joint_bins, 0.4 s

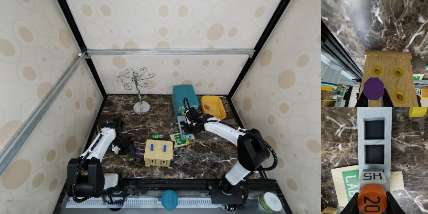R joints 31 96 66 -40 3 27, 325 -119 89, 32 13 -94, 9 -99 -11, 36. L joints -2 74 50 -74 31 -85, 161 217 119, -13 -51 -85, 99 -9 -10, 17. Camera -137 68 883, 65 0 -76, 0 -100 1

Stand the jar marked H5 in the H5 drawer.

128 128 128 128 128 128 67 128 128 128 128 128 128 0
